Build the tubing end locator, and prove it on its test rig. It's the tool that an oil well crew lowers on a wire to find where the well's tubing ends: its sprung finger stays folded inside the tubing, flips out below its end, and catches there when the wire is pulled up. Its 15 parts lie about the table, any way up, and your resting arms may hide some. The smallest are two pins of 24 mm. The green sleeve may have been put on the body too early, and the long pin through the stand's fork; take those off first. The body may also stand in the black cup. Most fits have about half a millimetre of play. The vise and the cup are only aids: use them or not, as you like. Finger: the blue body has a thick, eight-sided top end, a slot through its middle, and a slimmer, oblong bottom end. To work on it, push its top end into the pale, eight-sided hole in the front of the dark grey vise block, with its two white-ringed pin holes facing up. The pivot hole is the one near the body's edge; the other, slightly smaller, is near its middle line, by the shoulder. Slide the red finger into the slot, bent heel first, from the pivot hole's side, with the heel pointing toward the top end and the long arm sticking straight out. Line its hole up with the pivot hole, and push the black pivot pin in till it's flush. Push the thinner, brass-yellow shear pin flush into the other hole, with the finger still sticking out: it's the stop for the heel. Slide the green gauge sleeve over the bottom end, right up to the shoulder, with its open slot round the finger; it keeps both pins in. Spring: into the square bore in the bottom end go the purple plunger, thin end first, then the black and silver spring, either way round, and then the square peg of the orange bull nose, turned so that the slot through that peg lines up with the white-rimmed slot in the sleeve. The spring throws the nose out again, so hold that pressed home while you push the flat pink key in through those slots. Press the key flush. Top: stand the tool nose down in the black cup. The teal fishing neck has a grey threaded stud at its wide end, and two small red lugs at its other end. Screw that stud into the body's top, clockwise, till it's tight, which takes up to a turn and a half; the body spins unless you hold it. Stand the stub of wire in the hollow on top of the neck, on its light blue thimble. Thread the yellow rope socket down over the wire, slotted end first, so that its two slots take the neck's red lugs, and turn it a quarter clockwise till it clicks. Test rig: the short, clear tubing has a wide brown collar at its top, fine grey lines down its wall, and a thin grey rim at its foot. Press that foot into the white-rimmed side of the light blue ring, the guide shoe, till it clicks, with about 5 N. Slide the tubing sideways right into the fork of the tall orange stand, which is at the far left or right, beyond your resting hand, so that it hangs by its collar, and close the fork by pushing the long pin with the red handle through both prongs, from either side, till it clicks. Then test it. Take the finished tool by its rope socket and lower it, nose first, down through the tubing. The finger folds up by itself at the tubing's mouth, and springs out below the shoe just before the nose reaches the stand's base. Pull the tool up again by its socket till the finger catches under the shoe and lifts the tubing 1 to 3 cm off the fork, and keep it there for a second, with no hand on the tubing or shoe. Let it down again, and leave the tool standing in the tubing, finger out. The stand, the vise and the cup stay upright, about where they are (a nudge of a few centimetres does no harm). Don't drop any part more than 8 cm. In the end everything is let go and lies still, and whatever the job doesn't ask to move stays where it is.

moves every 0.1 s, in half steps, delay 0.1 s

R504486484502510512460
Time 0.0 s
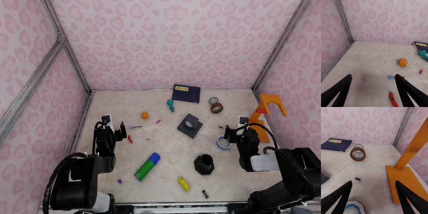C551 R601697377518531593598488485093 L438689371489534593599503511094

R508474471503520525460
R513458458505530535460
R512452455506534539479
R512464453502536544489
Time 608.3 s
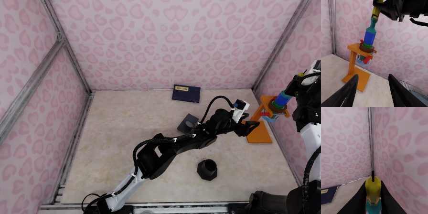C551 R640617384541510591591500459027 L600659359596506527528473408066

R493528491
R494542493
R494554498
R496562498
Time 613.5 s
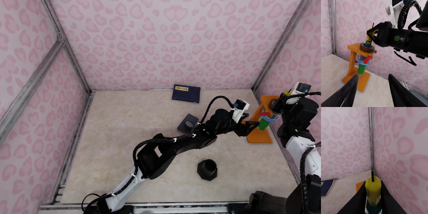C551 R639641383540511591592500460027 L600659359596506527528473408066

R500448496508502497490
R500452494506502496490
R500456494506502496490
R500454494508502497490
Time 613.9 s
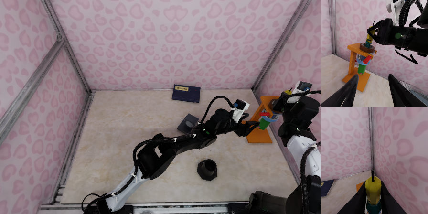C551 R639640383540512591592500460027 L600659359596506527528473408066

R500454496508502497490
R500456496509502495490
R502468496506502496490
R501472498506500496490
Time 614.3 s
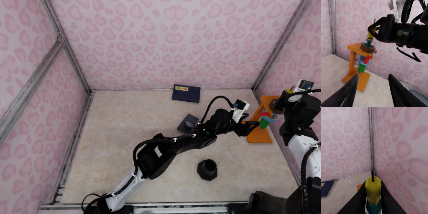C551 R639638383540512591592500460027 L600659359596506527528473408066

R499472497508500497490
R499474497508500497490
R499478497508500497490
R500482500506500496490
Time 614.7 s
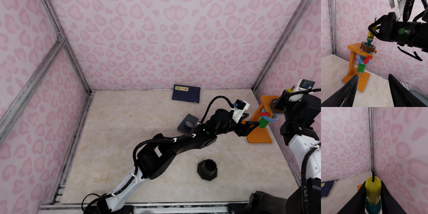C551 R639637382540511591592500460027 L600659359596506527528473408066

R499486502
R501488503
R501490503
R501492503
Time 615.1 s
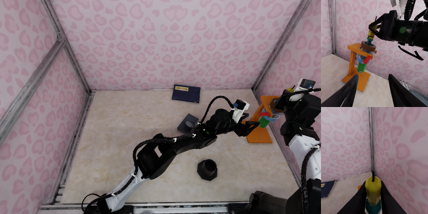C551 R639636382540510591592500460027 L600659359596506527528473408066

R501492503
R501494503
hold
hold
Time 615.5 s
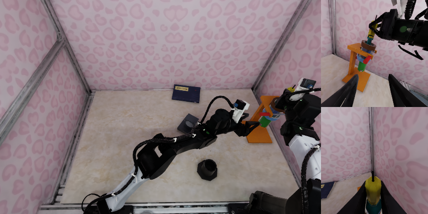C551 R639635382540509591592500460027 L600659359596506527528473408066

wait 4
R500496500
R500492500
R500490500
R500490500
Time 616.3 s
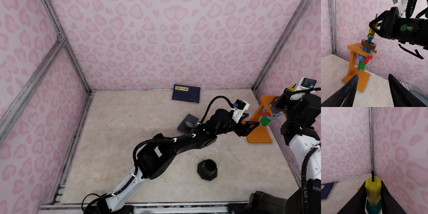C551 R639634383540508591592500460027 L600659359596506527528474408066

hold
R500504500
R500508500
R500508500
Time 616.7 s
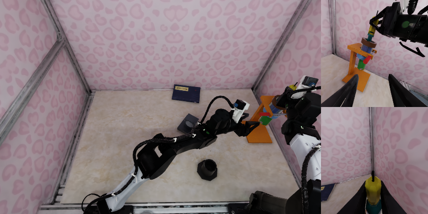C551 R639631383540506591592500460027 L600659359596506527528474408066

R500508500
R500508500
R500510500
R500510500
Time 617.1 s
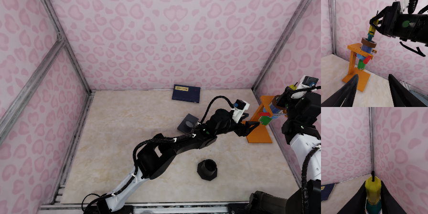C551 R639631383540507591592500460027 L600659359596506527528474408066

R500508500
R500508500
R500506500
R500506500
R500506500
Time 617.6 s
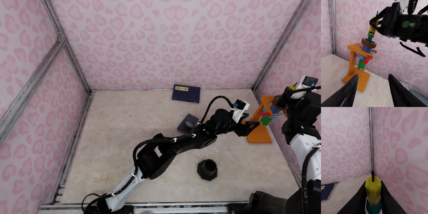C551 R639632383540508591592500460027 L600659359596506527528474408066

R500504500
R500504500
R500504500
hold
R500504500
R500504500
hold
R500504500
R500504500
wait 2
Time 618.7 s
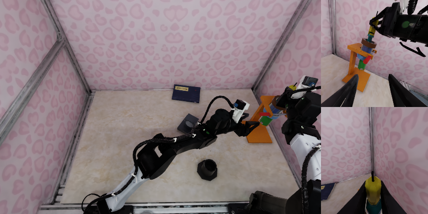C551 R639632383540508591592500460027 L600659359596506527528474408066

hold
hold
hold
hold
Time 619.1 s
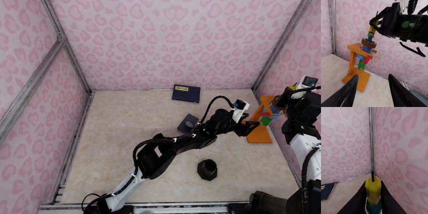C551 R639632383540508591592500460027 L600659359596506527528474408066

hold
hold
hold
R500510500
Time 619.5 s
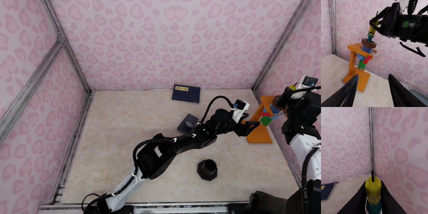C551 R639632383540508591592500460027 L600659359596506527528474408066

R502518501
R502526501
R502528501
R502522501
R504516502
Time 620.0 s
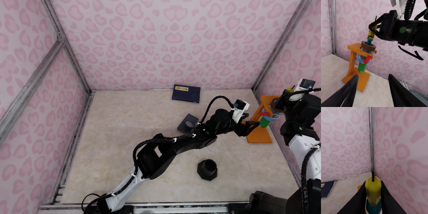C551 R639636382540510591592500460027 L600659359596506527528474408066

R504520502
R504520502
R504526502
R506532502
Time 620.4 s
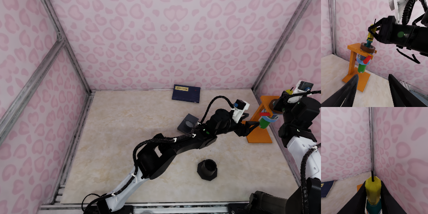C551 R639638382540509591592500460027 L600659359596506527528474408066

R505540504
R505546504
R505544504
R505550504
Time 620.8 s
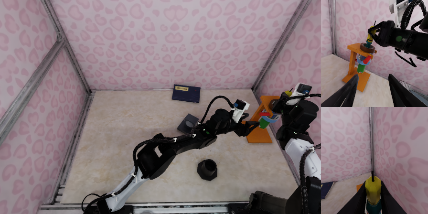C551 R639640382540505591592500460027 L600659359596506527528474408066

R505550504495502502490
R505552504495502502490
R504554506492502503490
R504552506492500503490
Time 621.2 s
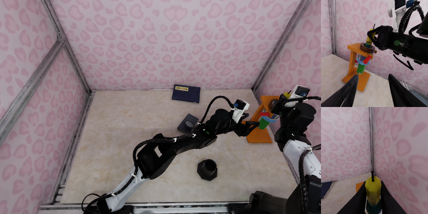C551 R639642382540504591591500460027 L600659359596506527528474408066

R504550506494500504490
R502552505494500504490
R505546504494500504490
R503542503492500503490
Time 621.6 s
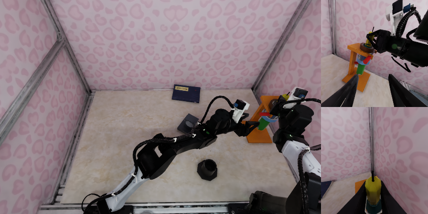C551 R639645382540504591591500459027 L600659359596506527528474408066

R503536503492500503490
R504534502494502504490
R504534502494502504490
R503534503492500503490
R503532503492500503490
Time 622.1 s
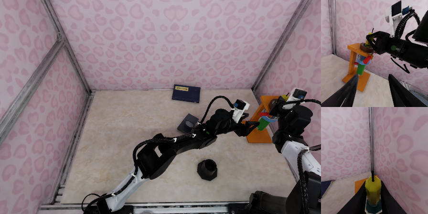C551 R639646382540505591591500459027 L600659359596506527528474408066

R503524503495500502490
R503516499
R503508499
R501508498
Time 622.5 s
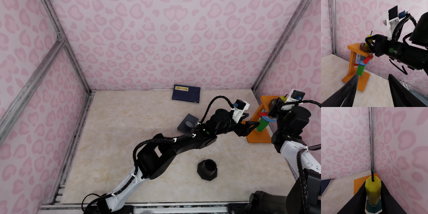C551 R639649383540506591591500460027 L600659359596506527528474408066

R500508500
R500508500
R500508500
R501508498
R500508500
R500508500
R500508500
R500508500
R500508500497500501522
R500508500497500501522
R500508500497500501519
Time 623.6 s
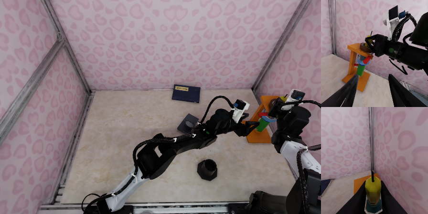C551 R639648383540504591591500460037 L600659359596506527528474408066

R500518500492500503500
R500524500490500504500
R501524498490500504500
R500524500490500504500
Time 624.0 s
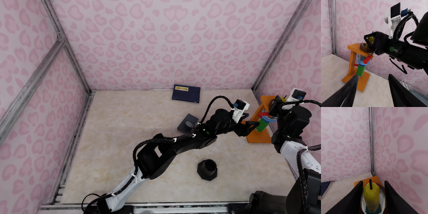C551 R639647383540503591591500460047 L600659359596506527528474408066

R498520499492500503500
R500512500
R500506500
hold
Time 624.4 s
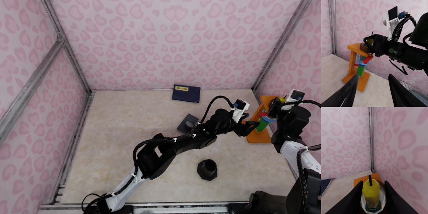C551 R639649383540507591591500460047 L600659359596506527528474408066

hold
hold
R493490480
R483480461
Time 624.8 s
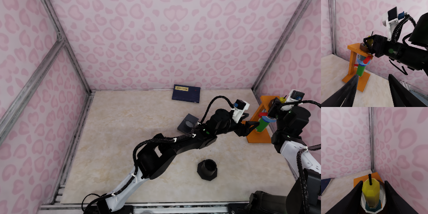C551 R639650383540507591591500459047 L600659359596506527528474408066

R476472443
R473464433
R475474438
R478490448
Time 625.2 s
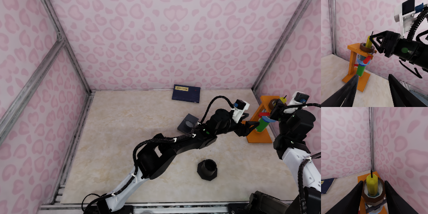C551 R636643375541504591591500459047 L600659359596506527528474408066

R482504458492500503500
R487512473492500503500
R489512478495500502500
R489510480
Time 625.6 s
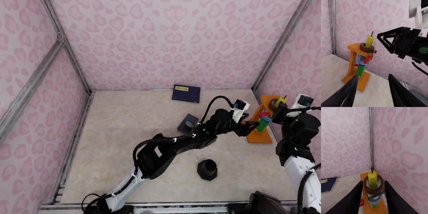C551 R634641369541505591591500459047 L600659359596506527528474408066

R489506478
R487498478
R489498480
R489500480
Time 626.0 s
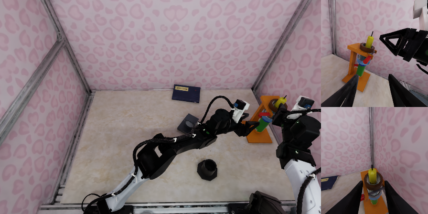C551 R633640366541505591591500459047 L600659359596506527528474408066

R488502482
R490504487
R492506493
R495508496
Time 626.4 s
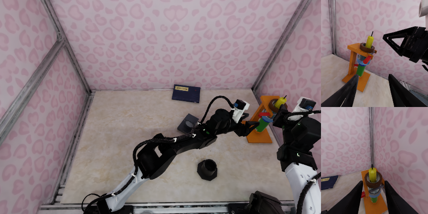C551 R632639364541505591591500459047 L600659359596506527528474408066

R494508498
R494506498
R494504498
R497500497
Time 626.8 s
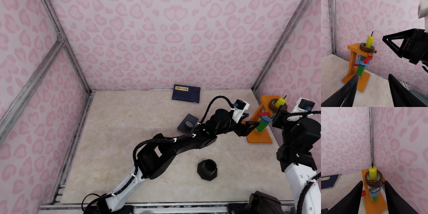C551 R631640363541507591591500459047 L600659359596506527528474408066

hold
hold
hold
hold
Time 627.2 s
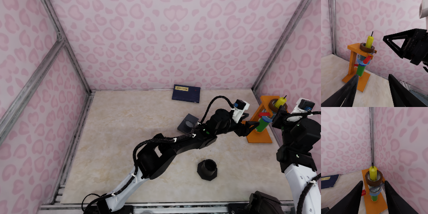C551 R631640363541506591591500459047 L600659359596506527528474408066

hold
hold
hold
hold
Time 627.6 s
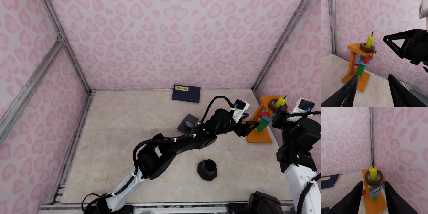C551 R631640363541506591591500459047 L600659359596506527528474408066

hold
hold
hold
hold
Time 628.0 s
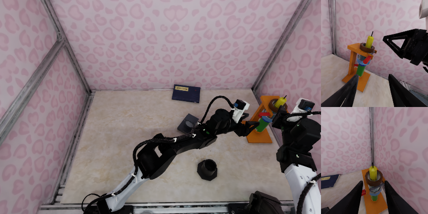C551 R631640363541506591591500459047 L600659359596506527528474408066

hold
hold
hold
hold
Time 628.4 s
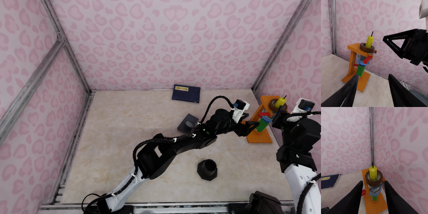C551 R631640363541506591591500459047 L600659359596506527528474408066

done
